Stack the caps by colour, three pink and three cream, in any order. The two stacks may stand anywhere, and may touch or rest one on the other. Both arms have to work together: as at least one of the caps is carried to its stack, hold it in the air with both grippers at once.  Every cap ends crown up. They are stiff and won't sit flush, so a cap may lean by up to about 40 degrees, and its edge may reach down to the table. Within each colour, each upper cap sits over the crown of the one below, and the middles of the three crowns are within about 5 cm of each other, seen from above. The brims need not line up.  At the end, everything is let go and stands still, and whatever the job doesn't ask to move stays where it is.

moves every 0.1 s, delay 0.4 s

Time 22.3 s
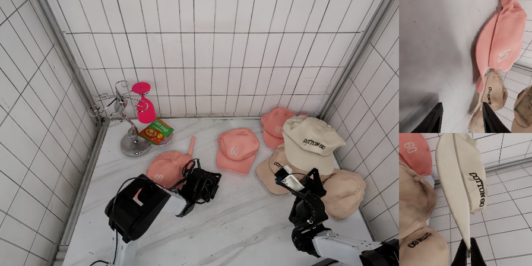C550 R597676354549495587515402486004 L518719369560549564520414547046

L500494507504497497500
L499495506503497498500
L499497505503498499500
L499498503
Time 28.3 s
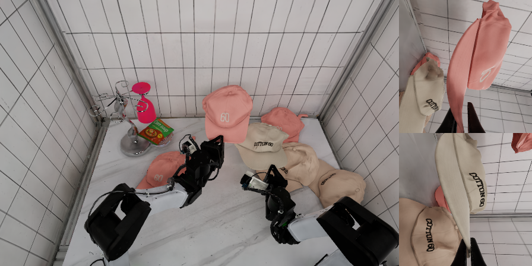C550 R560692367506510599503401510004 L517666381543504590485402511010

R493510527500488503496 L496511502498499503491
R499526513499494501496 L499509501
R499524505500496501496 L501506501
R497508503504497503496 L501505500
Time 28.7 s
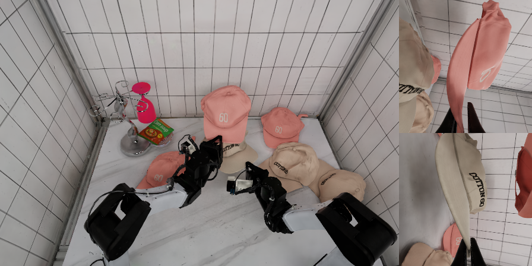C550 R542691375470517594496401517004 L516668382542505591487401511010

R498501502506498504496 L501505500
R499502501505499503496 L501504500
R500503500504499502496 L501504500
R501502500503500502496 L501503500
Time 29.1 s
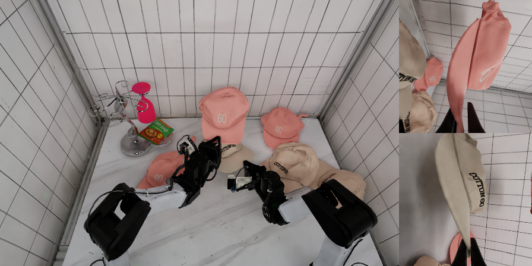C550 R542702378467523592494403522004 L515669382541506591488401512010

R502501500502500502496
R502500500
R503500500
R503507498499500500540
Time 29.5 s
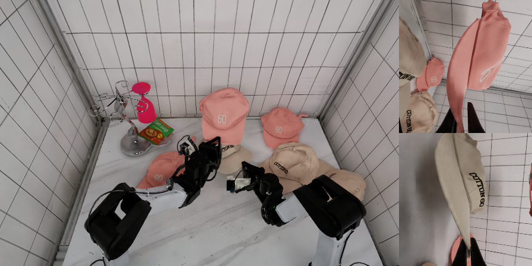C550 R542704378466520592495402520004 L515670382541507591489401513010

R503515497497499498540
R503522495494499497529
R504528494492499495500
R504530493491499494500
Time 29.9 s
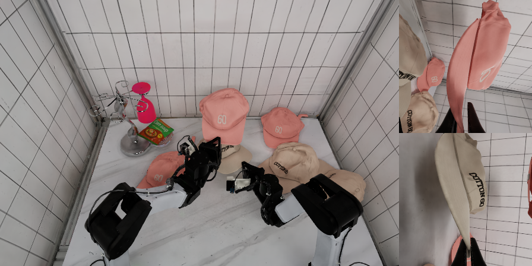C550 R542704378466519592496402518016 L515670382541507591489401513010

R505533493490499493500
R505536492489499493500
R506537492489499492500
R505530493491499494500
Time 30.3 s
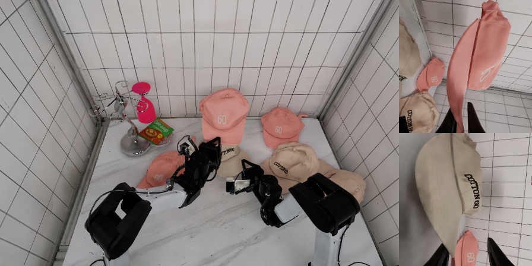C550 R542707378466522591494402521045 L515670382541507591489401513010

R505522494493500495500
R504515495495500496500
R504513496496500497500
R505512496496500497500
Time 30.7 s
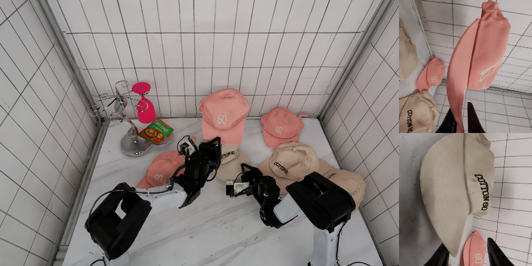C550 R542714377466530589490404528045 L515670382541507591489401513010

R504512496496500497500
R504511496496500497500
R502509497497500498500
R502506498
